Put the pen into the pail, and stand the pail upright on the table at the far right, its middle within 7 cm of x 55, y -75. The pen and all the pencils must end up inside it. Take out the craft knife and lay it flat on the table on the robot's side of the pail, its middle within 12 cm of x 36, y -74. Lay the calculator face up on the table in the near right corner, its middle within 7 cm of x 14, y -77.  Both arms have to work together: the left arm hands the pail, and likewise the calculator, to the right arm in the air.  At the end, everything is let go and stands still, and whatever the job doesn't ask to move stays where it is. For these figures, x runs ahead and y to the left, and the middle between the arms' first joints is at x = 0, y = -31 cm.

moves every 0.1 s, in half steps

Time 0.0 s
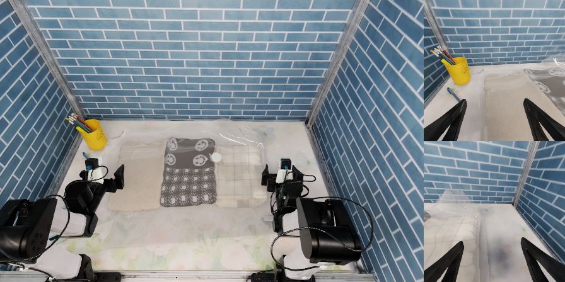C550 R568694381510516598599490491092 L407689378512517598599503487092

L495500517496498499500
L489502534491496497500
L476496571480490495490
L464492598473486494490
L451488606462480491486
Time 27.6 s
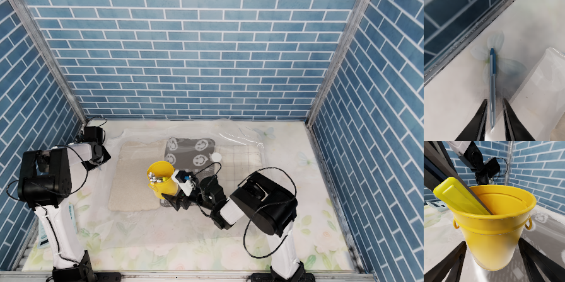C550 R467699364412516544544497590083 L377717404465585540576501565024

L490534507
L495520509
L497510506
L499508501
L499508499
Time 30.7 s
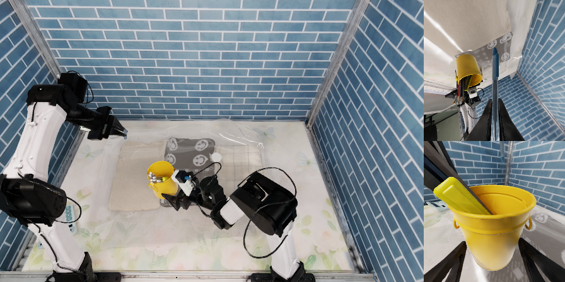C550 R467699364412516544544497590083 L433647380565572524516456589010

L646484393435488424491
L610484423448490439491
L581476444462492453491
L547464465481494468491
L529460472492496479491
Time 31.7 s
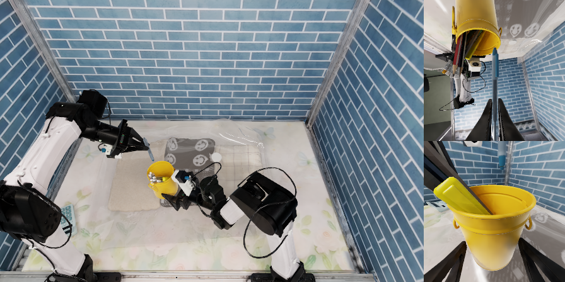C550 R467699364412516544544497590083 L450648369584553510500481598010

L507484481
L503496489
L501504496
L500506500
L499504501
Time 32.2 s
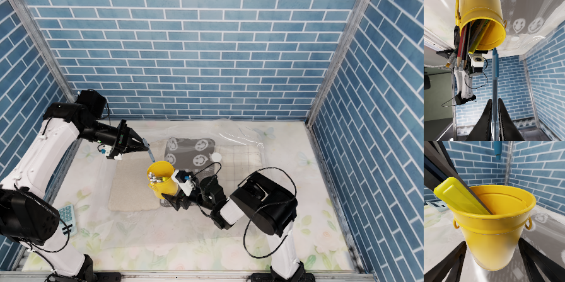C550 R467699364412516544544497590083 L450646367585551509500482598010

L500504503
L500504503
L500504503
L499502504
L499502504
L500502503
L500502503
L500502503
L500502503
L500502503
L500502503
L500502503
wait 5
L500518500
L500536500
L499560499
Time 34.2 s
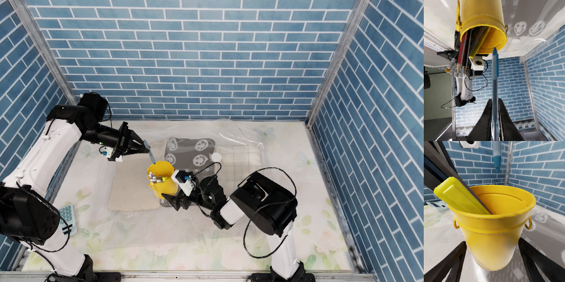C550 R467699364412516544544497590083 L450651367585552508500485599010

L498568496
L499568499508500500491
L500566500514500500491
L500558506516500498491
L500554506516500498491
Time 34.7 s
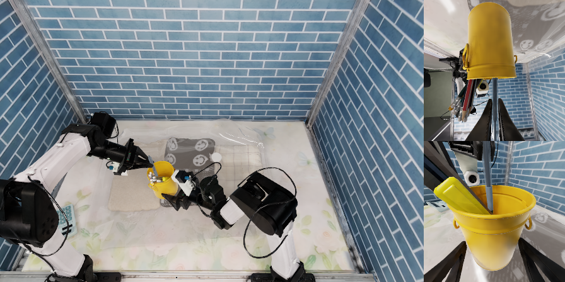C550 R467699364412516544544497590083 L450668366585552506500489599010

L500538508516500498491
L500530506514500500491
L500510506513500498491
L500500503511500500491
L500494500508500500514
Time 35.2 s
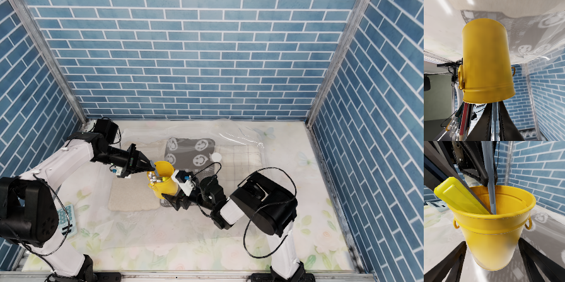C550 R467699364412516544544497590083 L450674368585551508500484599010

L500494497506500500513
L500494494504500501511
L498494493
L498494493
L498494496
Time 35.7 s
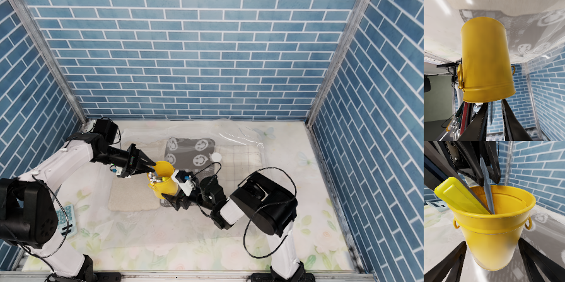C550 R467699364412516544544497590083 L450674367586551509500483598021

L486486497
L474478498
L456462497
L442442500
L443442498
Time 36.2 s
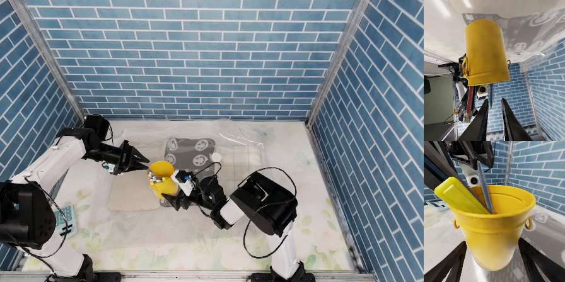C550 R467699364412516544544497590083 L444668367585552511500480598021

L456456491
L476480485493504496500
L490492487490502496500
L497498494491502495500
L497498500493500496500
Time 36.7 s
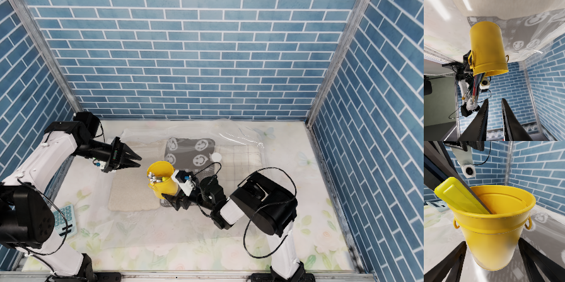C550 R467699364412516544544497590083 L441664366584553510501479598021

L497498503494500494500
L497498506496500496500
L499498507
L497500506
hold
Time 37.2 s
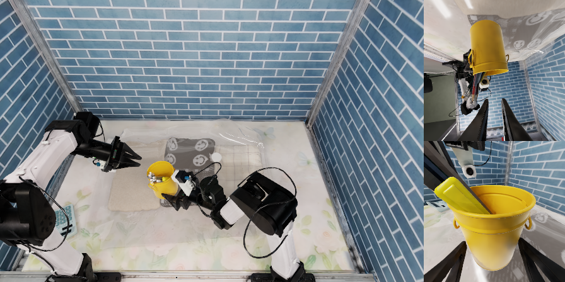C550 R467699364412516544544497590083 L440664366585552509501481598021

hold
hold
hold
hold
R514500508500504500490 L487508502509502505500
R527498515500508500490 L473514502517504514500
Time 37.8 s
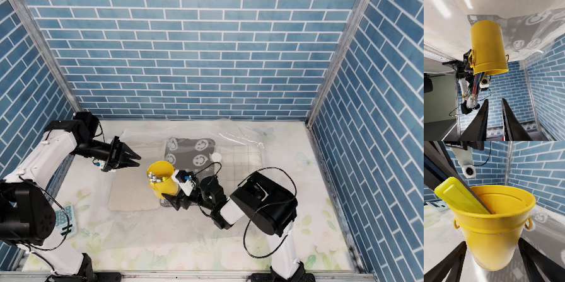C550 R467699364412516545545497589083 L439664366585551509501480598021

R553496531500516500490 L442530500535510530505
R573494537500522500490 L416544495548516546505
R599488547500530500490 L389554486557526562507
R614480557503536503490 L374556476564534575500
R625476564503540503490 L363554466561544583506
